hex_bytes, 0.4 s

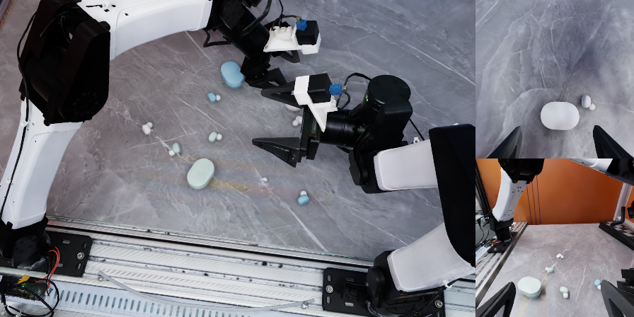R 48 557 333, -98 4 18, 18 -1 98, 88. L 100 619 468, 69 71 -17, -27 4 -96, 71. Camera 701, 0 91 42, 100 0 0

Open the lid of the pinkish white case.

80B7E183284380C7F90B381C7F48387FC7F68153B3
